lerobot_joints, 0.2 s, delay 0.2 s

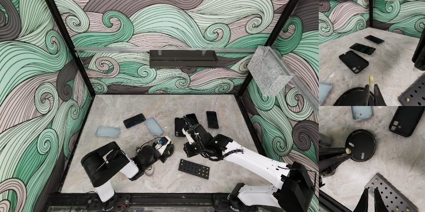R joints 45 75 52 -38 -2 25, 222 -77 139, 34 36 -87, 39 -89 -22, 10. L joints -49 99 19 67 0 0, 257 2 114, 63 -74 -21, -76 -65 -1, 9. Camera -135 62 908, 64 0 -77, 0 -100 0
{"right_j1.pos": 44.5, "right_j2.pos": 75.1, "right_j3.pos": 52.0, "right_j4.pos": -38.2, "right_j5.pos": -1.8, "right_j6.pos": 24.5, "right_grip.pos": 11, "left_j1.pos": -48.9, "left_j2.pos": 98.7, "left_j3.pos": 18.6, "left_j4.pos": 67.3, "left_j5.pos": 0.1, "left_j6.pos": 0.4, "left_grip.pos": 10}

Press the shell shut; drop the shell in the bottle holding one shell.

{"right_j1.pos": 33.8, "right_j2.pos": 87.4, "right_j3.pos": 66.9, "right_j4.pos": -41.1, "right_j5.pos": -25.3, "right_j6.pos": -1.6, "right_grip.pos": 8, "left_j1.pos": -48.9, "left_j2.pos": 98.7, "left_j3.pos": 18.5, "left_j4.pos": 67.3, "left_j5.pos": 0.1, "left_j6.pos": 0.4, "left_grip.pos": 8}
